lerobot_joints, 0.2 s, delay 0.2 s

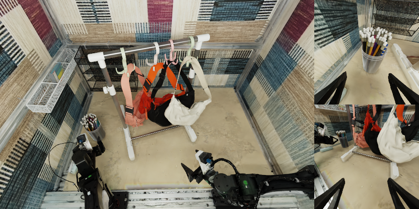R joints 91 28 15 -7 50 16, 133 -96 175, 77 59 -24, 61 -79 0, 92. L joints 30 38 4 17 12 2, 258 414 119, 91 29 -29, 31 -95 2, 91. Camera -110 55 881, 62 0 -78, -2 -100 -1
{"right_j1.pos": 90.9, "right_j2.pos": 28.5, "right_j3.pos": 15.1, "right_j4.pos": -7.3, "right_j5.pos": 50.4, "right_j6.pos": 15.9, "right_grip.pos": 100, "left_j1.pos": 30.0, "left_j2.pos": 37.8, "left_j3.pos": 3.6, "left_j4.pos": 17.5, "left_j5.pos": 12.0, "left_j6.pos": 2.3, "left_grip.pos": 99}

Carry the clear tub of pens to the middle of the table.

{"right_j1.pos": 90.9, "right_j2.pos": 28.5, "right_j3.pos": 15.1, "right_j4.pos": -7.3, "right_j5.pos": 50.4, "right_j6.pos": 15.9, "right_grip.pos": 100, "left_j1.pos": 22.2, "left_j2.pos": 42.5, "left_j3.pos": 4.8, "left_j4.pos": 23.5, "left_j5.pos": 2.7, "left_j6.pos": 0.1, "left_grip.pos": 100}
